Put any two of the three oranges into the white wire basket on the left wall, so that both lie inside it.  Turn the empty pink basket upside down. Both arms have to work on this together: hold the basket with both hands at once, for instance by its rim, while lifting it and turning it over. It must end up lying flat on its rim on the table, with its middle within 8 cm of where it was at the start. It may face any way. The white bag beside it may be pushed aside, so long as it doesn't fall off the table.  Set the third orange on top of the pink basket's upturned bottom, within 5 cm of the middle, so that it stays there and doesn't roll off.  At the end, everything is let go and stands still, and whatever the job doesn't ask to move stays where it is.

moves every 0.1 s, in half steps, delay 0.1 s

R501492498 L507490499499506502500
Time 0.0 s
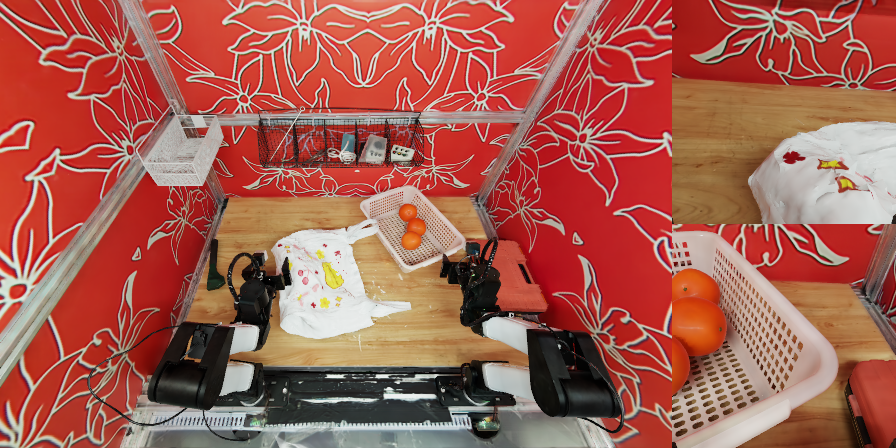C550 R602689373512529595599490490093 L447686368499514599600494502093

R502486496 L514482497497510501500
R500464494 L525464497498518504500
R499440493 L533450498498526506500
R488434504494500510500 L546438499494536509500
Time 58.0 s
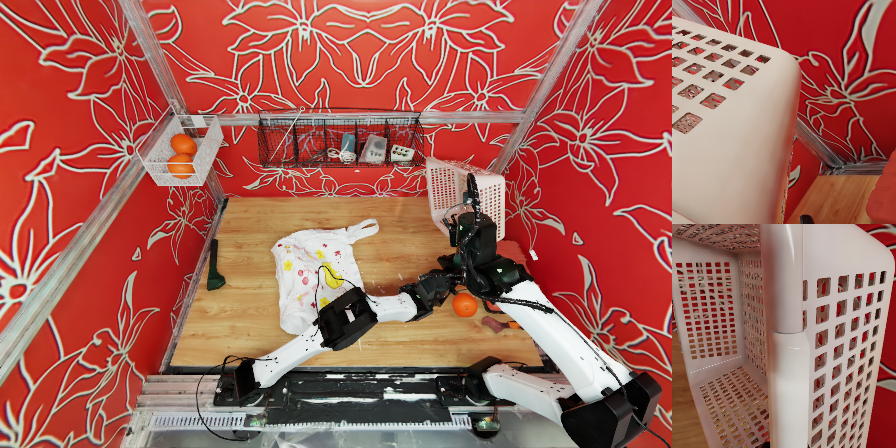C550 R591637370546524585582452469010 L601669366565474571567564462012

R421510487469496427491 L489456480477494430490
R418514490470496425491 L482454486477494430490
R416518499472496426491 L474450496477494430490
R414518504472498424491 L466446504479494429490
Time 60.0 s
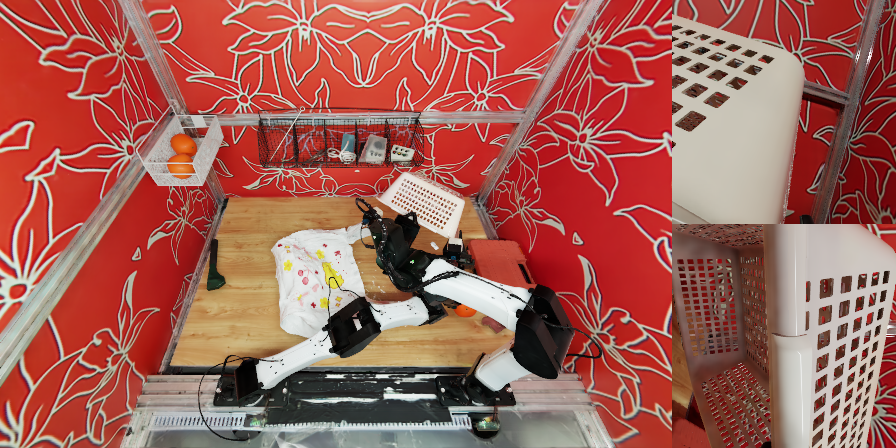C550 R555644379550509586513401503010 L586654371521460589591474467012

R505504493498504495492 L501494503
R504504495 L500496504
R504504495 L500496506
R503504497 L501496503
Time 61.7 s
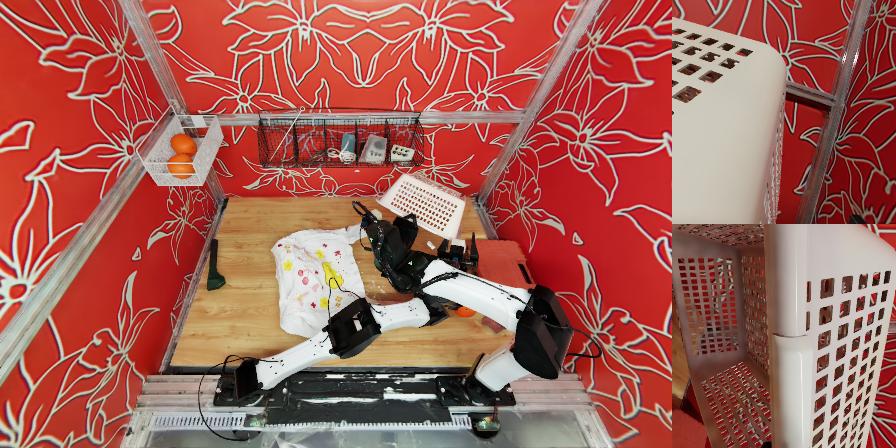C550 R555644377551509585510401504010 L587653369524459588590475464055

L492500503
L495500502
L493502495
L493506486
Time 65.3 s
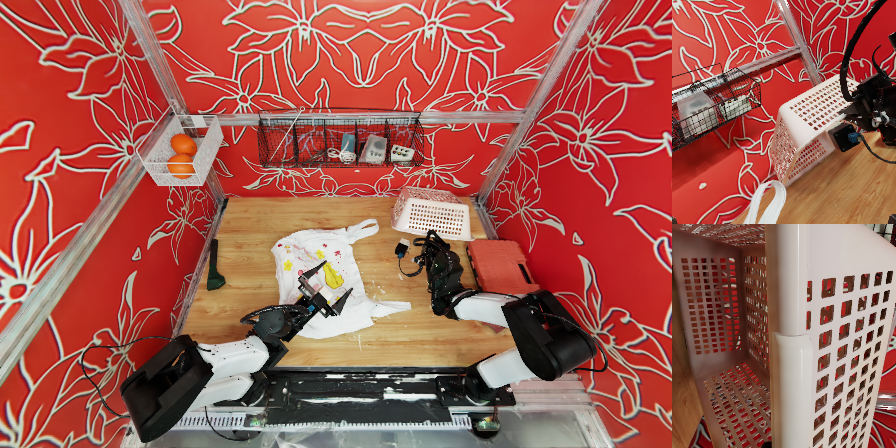C550 R579673385509504599500400504010 L501659338571475566569543442090

R460532486503444499492
R453528483501450498492 L501496498
R448522485498456499492 L500494500
R449518488496464498492 L500496500
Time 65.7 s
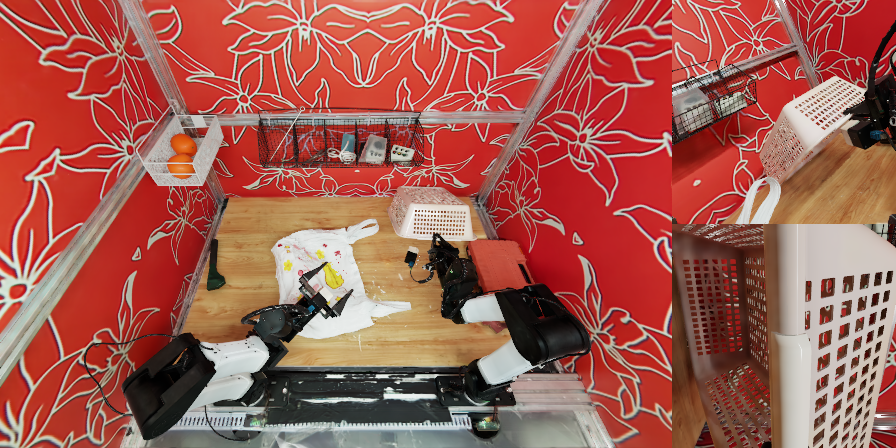C550 R580676384496500600499400500010 L502659338571475565569542441090

R454516490496472500492
R463516491494478500492
R468514494494480500492
R468514494494482500492
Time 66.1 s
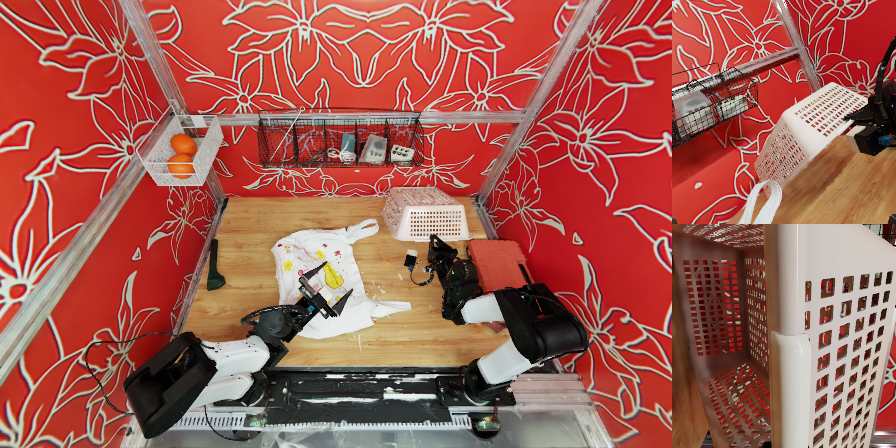C550 R578676384491500600499400500010 L502659338571474565569542441090

R473514493494484500492
R478514495496488500492
R483514495496490500492
R488514497496494500492
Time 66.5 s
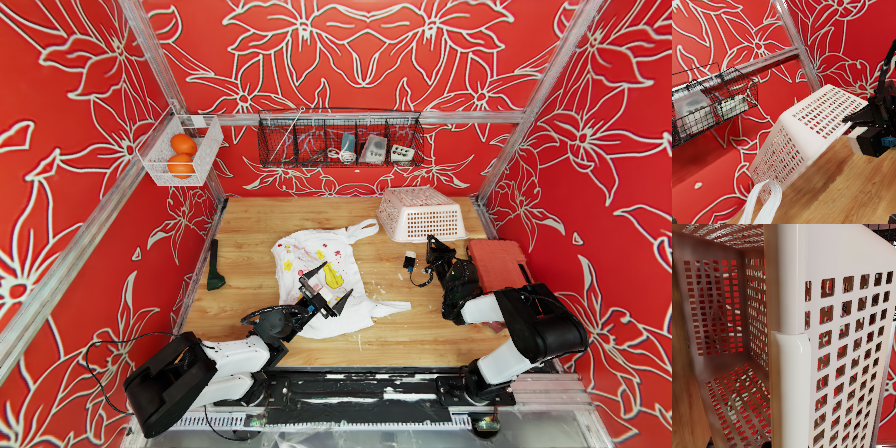C550 R576676383485500599499400500010 L502659338571474565569542441090

R493512497496496500492
R496512498
R498512499
R500512500
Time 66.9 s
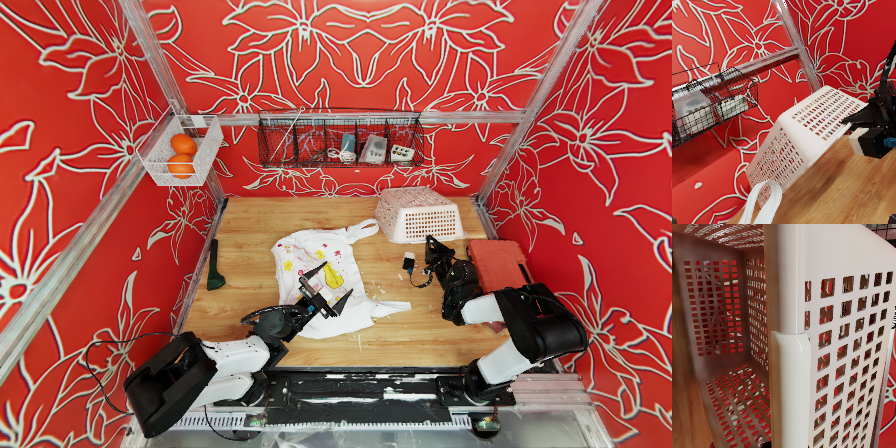C550 R575676383484500599499400500010 L502659338571474565569542441090

R500512500
R500512500
R500510500
R500510500
R500510500
R500510500
R500510500
R500510500
R500510500
R500510500
R500508500
R500520494494500500514
R503530488492500499500
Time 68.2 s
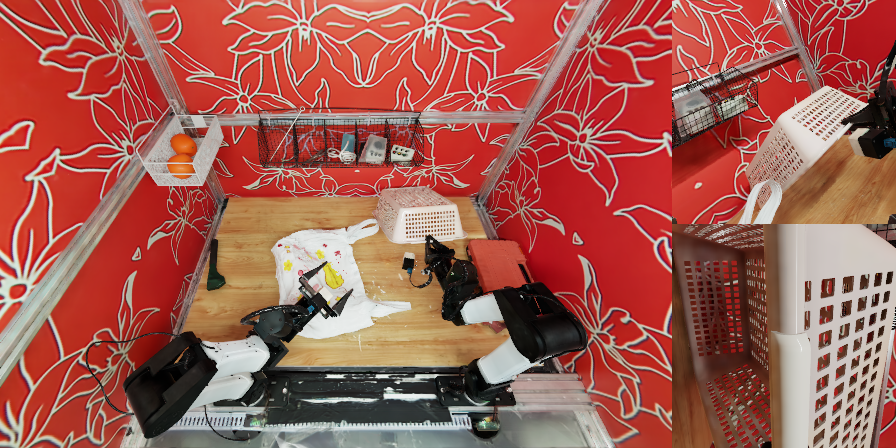C550 R574677383483501599500400501011 L502659338571474565569542441090

R505546478488502497500
R515518478503506499493
R519504484511510500494
R520510487511510500500
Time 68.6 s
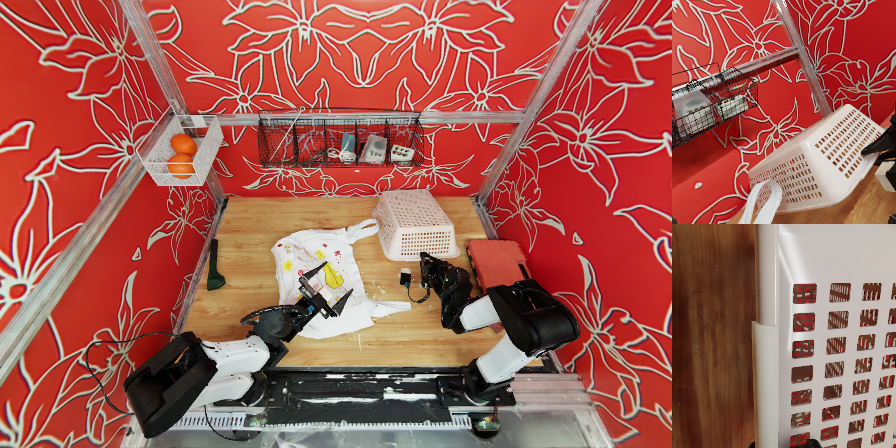C550 R573698376480526594497403526017 L502659338571474565569542441090

R519504497511510500500
R519492506511510500500
R517480518511510500500
R515480521507510499500
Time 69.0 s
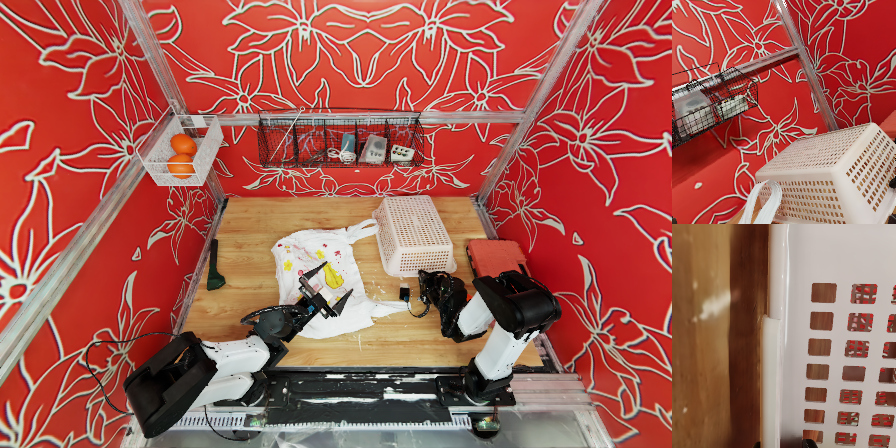C550 R574712370480541589495409541017 L502659338571474565569542441090

R515482526503510497505
R514480529503508497505
R513466538510508497500
R514474529506508496500
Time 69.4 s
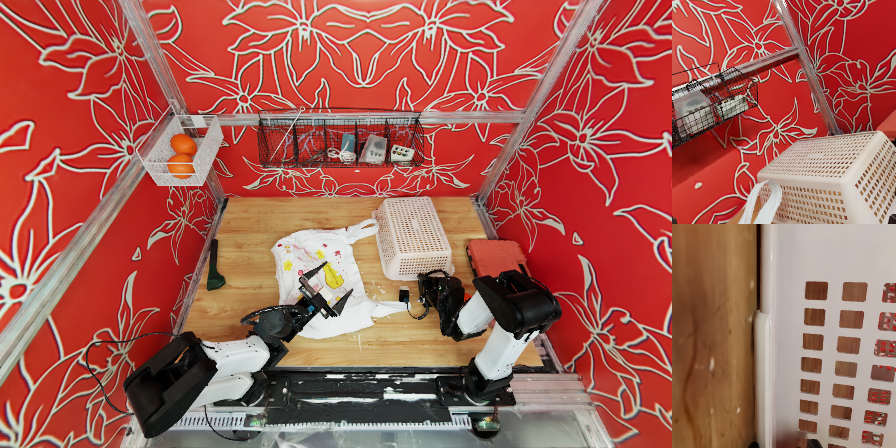C550 R574715370481548586496412548021 L502659338571474565569542441090

R514468523500508496513
R516464519493508495513
R516464513486508492520
R516466509484506491513
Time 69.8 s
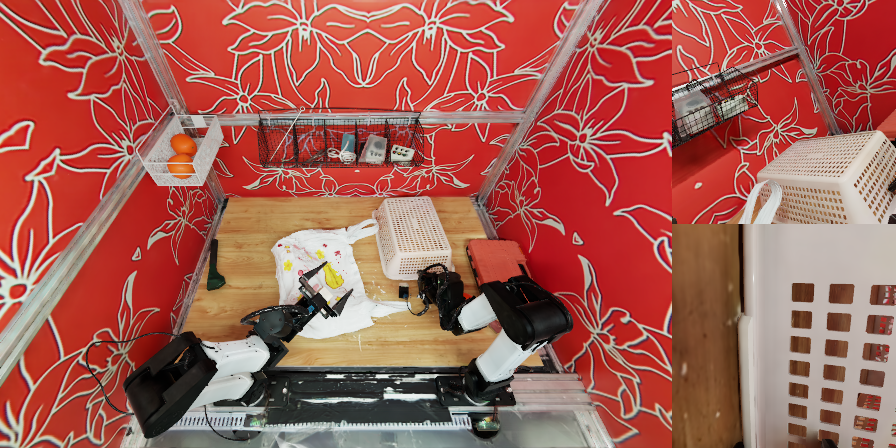C550 R574713371482554582496416554039 L502659338571474565569542441090

R519466508490506492508
R518466509499506493500
R518454509509506495500
R518446509512506496500
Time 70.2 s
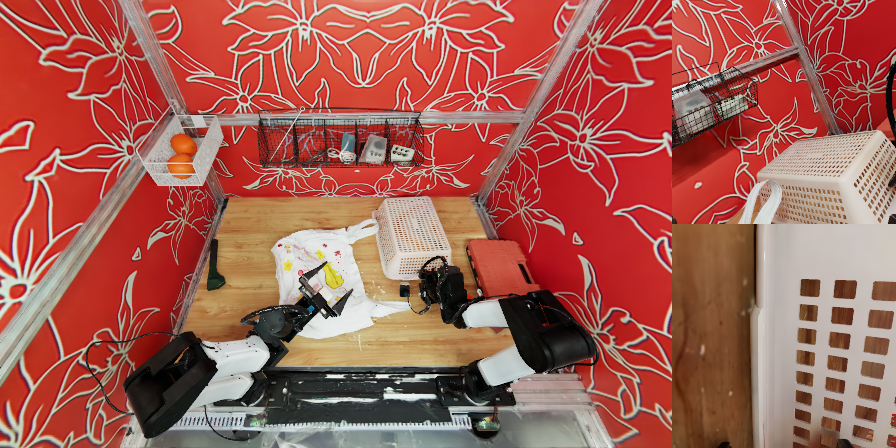C550 R574713368483562576495422562046 L502659338571474565569542441090

R518432509515504495507
R518418509519504497507
R518408509522506498507
R518406509522508498500
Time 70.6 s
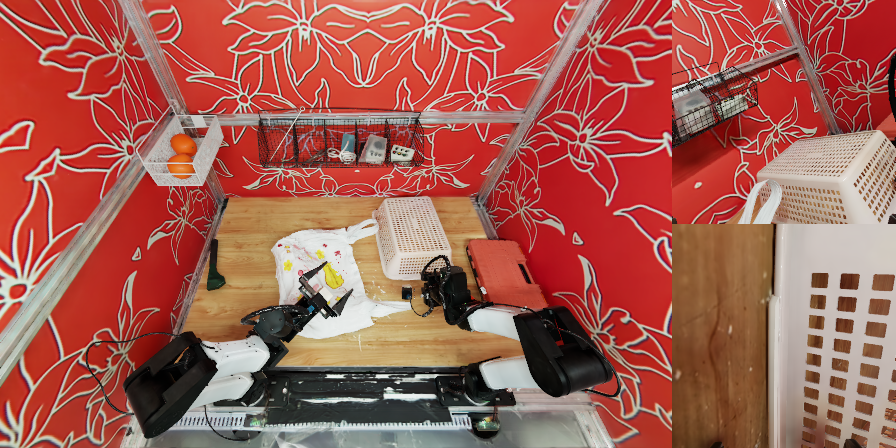C550 R575709364483565574494424565054 L502659338571475565569542441090

R522404505519514506507
R525402502516520509505
R533392494510536523509
R541384489505552536507
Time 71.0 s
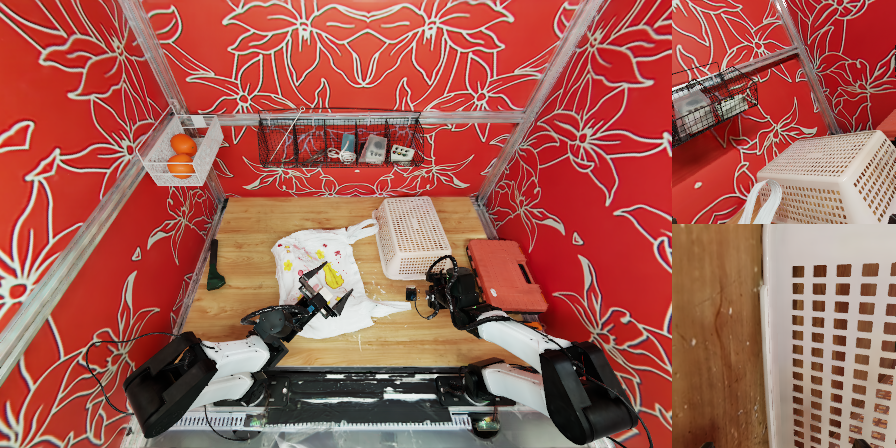C550 R576702358483566573503426568063 L502659338571475565569542441090

R553388476498572549510
R562400465492586557506
R570424455488596562509
R575440448487602564506
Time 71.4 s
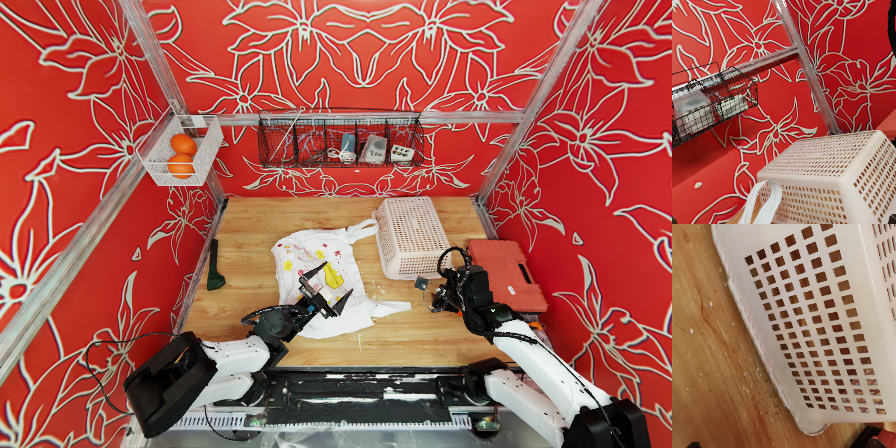C550 R581692350489570570544440567075 L502659338571475565569542441090

R579456444490606563509
R580462442494610562506
R579468444499610560508
R576470446503610557505
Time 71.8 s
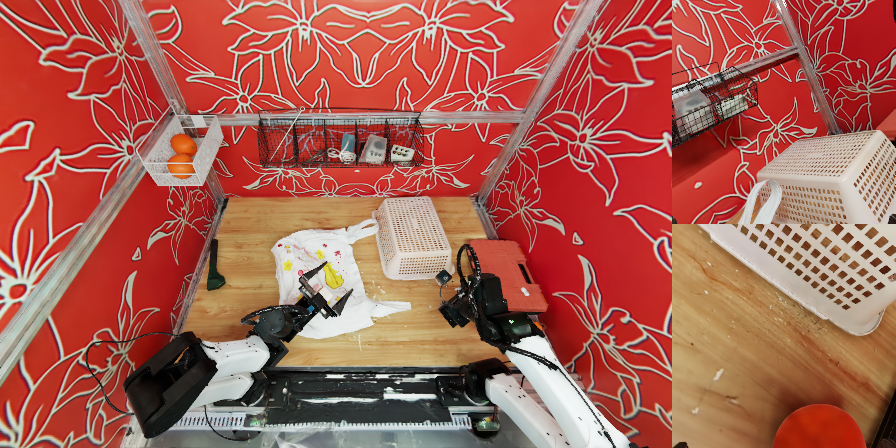C550 R590693336499580560586470541085 L502659338571475565569542441090

R569470457508600549506
R560470464511588541500
R549466481516568530500
R539462494520552521500
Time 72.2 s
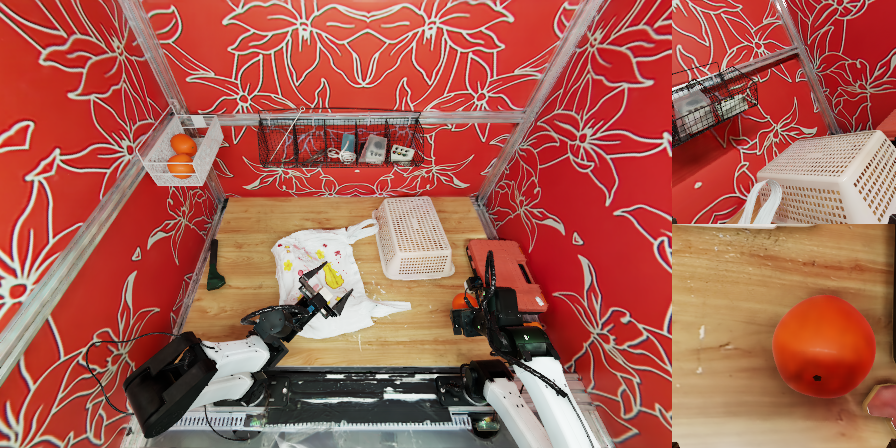C550 R599696325507585553600494497090 L502659338571475565569542441090

R526460511522532509500
R521454523525518502500
R520452532526510495500
R520450536527506492500
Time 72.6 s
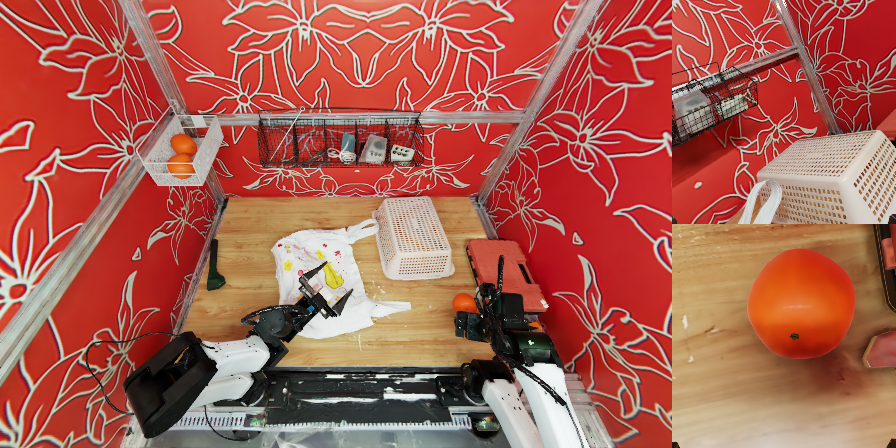C550 R599697321506587549599502485090 L502659338571475565569542441090

R519448538528504490500
R521448539529504488500
R519450538529504488500
R518458535525504491500
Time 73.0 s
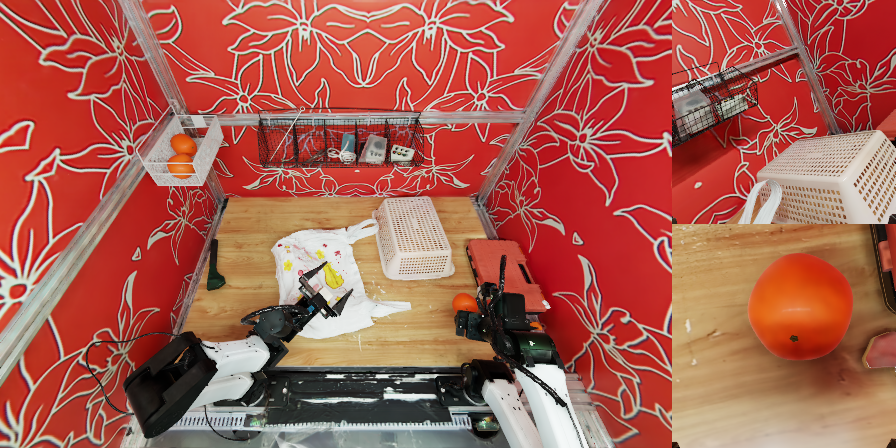C550 R600695322507585553599502484090 L502659338571475565569542441090

R513472527518502492500
R508482516511500494500
R504490510506498496500
R500494504
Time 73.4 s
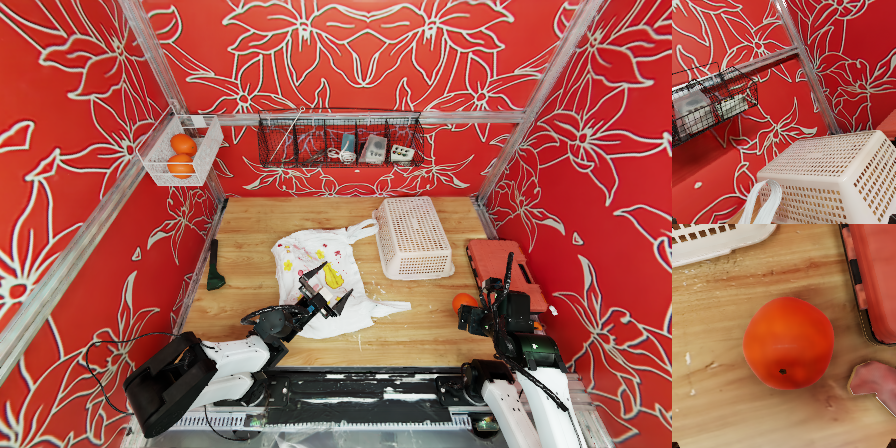C550 R602691325511580559598500482090 L502659338571475565569542441090

hold
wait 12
R502512505
R504520510
R505540526
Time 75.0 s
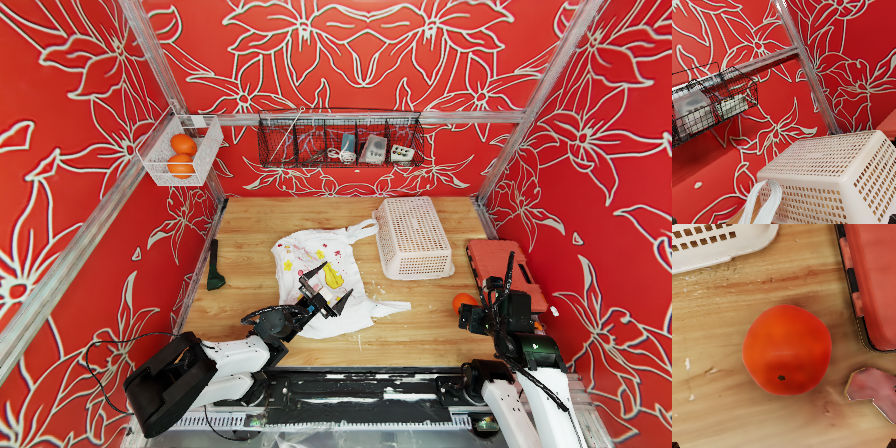C550 R602691326511580559598499482090 L502659338571475565569542441090

R507558537
R505572545499498502500
R506568554
R507556557507496503500
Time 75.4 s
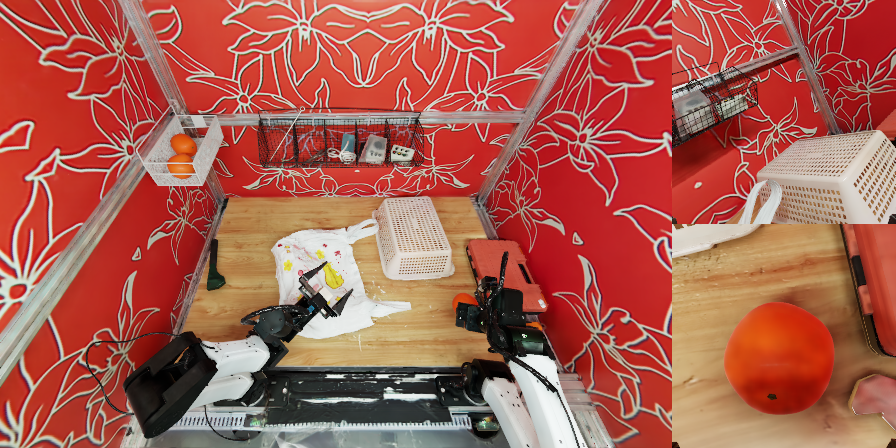C550 R604701330512583554598498481090 L502659338571475565569542441090

R505546556510496502500
R503536551513496501500
R500532548513496499500
R499526539513496501500
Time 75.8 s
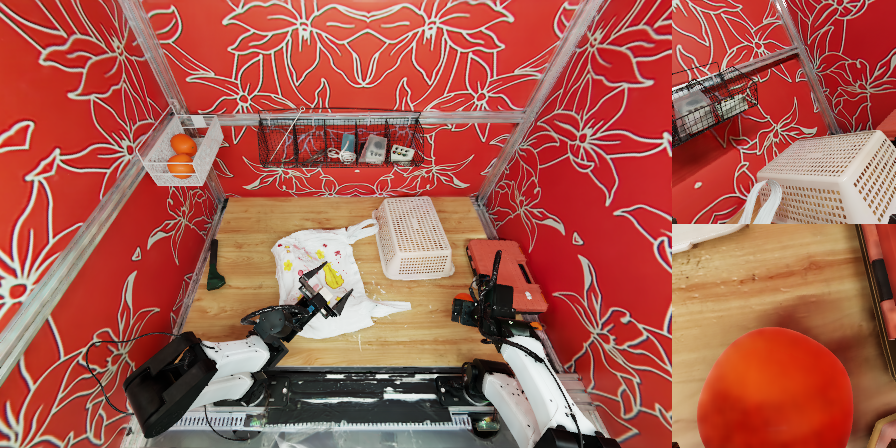C550 R605709337512583554598499481090 L502659338571475565569542441090

R500522532511496500500
R499516523511496500500
R498516516508496501500
R496512509506496500500
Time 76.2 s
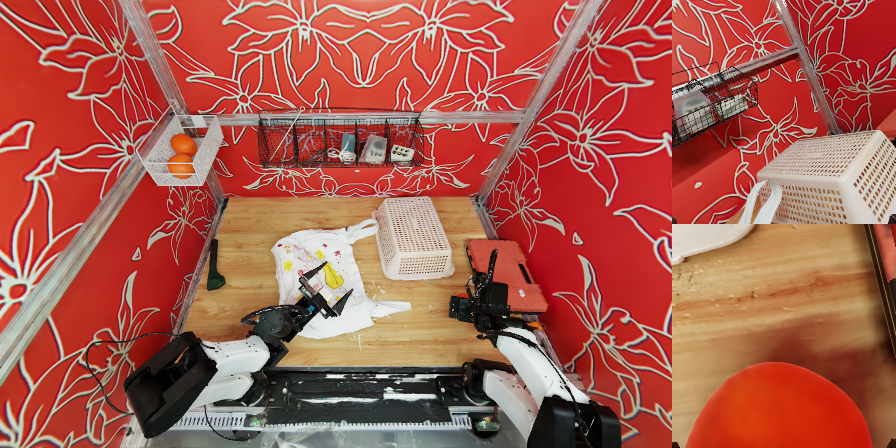C550 R606712340511582556598499481090 L502659338571475565569542441090

R496510505
R496510500502498501465
R495512496501498503465
R496514494499498502481
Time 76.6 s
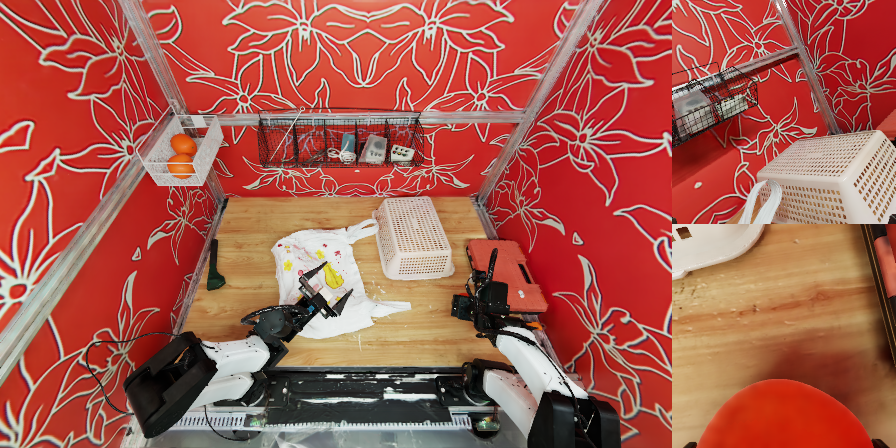C550 R606711342512581557598499482070 L502659338571475565569542441090

R496514494499498502487
R496512494499498502487
R495508496499498502487
R495506496
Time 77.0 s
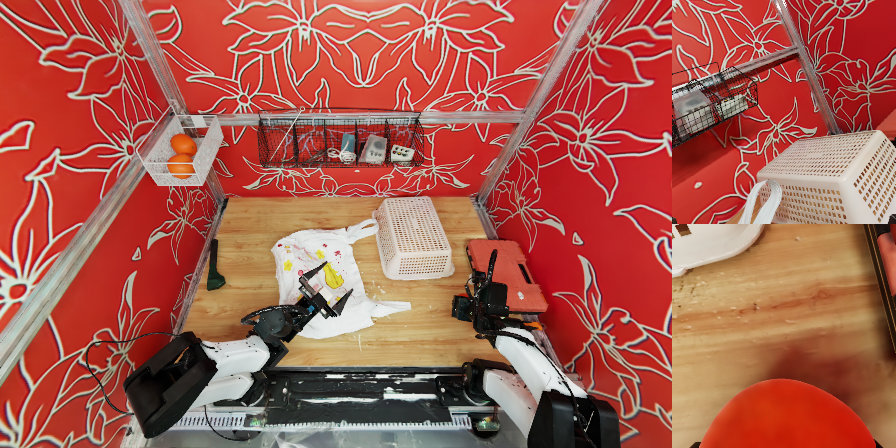C550 R606712342511581558598499482069 L502659338571475565569542441090

R496506494
R496506494
R496506494
R495492496
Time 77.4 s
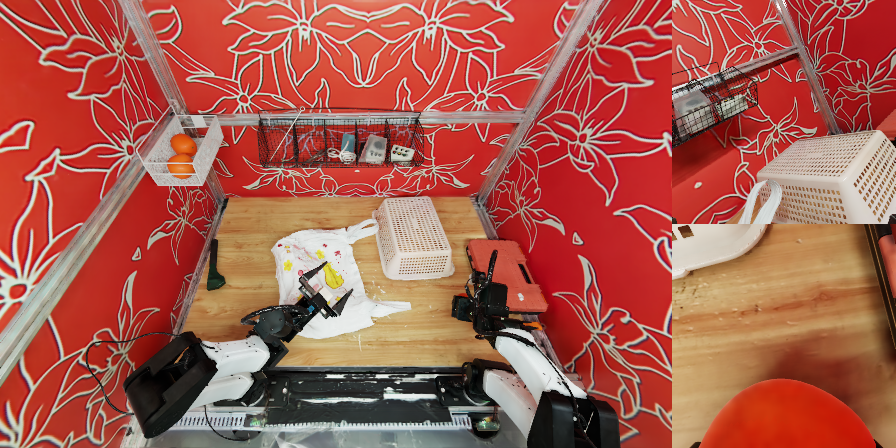C550 R605712342511580559598500482069 L502659338571475565569542441090

R494476500
R493438508
R494400519
R489354539
R486332544
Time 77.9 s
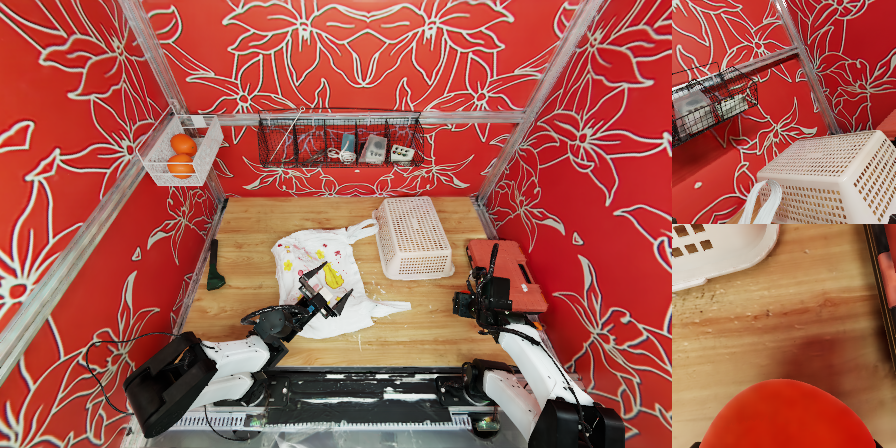C550 R604701344508581558599501485069 L502659338571475565569542441090

R477350562499500497490
R472378575494498498490
R465426592493494497490
R460454605495492496490
